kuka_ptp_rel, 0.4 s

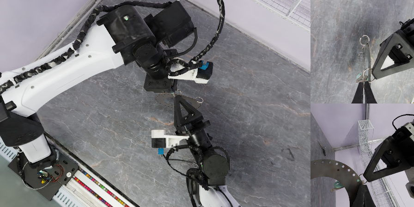R joints 39 119 45 88 -22 -75, 346 58 182, 46 86 22, 3 -27 96, 2. L joints -24 109 110 -75 18 38, 363 91 207, 12 -39 -91, -90 -42 6, 2. Camera 169 7 769, 22 16 -96, 58 -81 0

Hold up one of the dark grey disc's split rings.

R: PTP_REL {A1 -0.22, A2 0.07, A3 0.10, A4 -0.05, A5 -0.51, A6 0.09}
R: GRIP(0.0)
L: PTP_REL {A1 -0.41, A2 1.62, A3 3.54, A4 -1.82, A5 -0.09, A6 -0.39}
L: GRIP(0.0)
